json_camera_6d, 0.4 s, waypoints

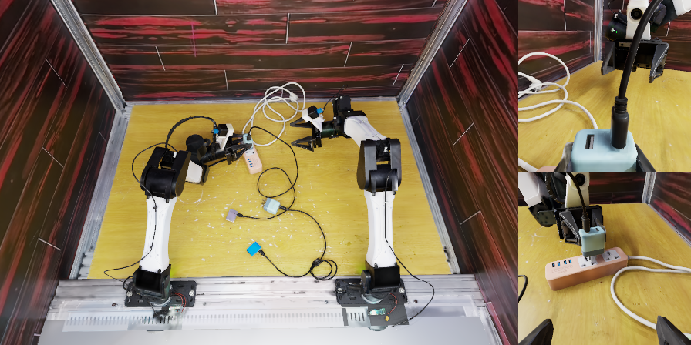R 125 -136 1068, -97 11 23, 3 -86 52, 81. L -44 -110 1074, 93 -33 14, 35 78 -51, 41. Camera 951, -1 -50 -86
{"right": {"position": [0.125, -0.136, 1.068], "rotation": [-0.248, -0.506, -0.826, 0.027, -0.856, 0.516], "gripper": 0.081}, "left": {"position": [-0.044, -0.110, 1.074], "rotation": [-0.056, -0.527, -0.848, 0.353, 0.784, -0.510], "gripper": 0.041}}

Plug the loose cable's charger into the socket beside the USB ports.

{"right": {"position": [0.124, -0.132, 1.072], "rotation": [-0.248, -0.510, -0.824, 0.026, -0.853, 0.521], "gripper": 0.083}, "left": {"position": [-0.038, -0.110, 1.064], "rotation": [-0.073, -0.487, -0.871, 0.327, 0.813, -0.482], "gripper": 0.000}}
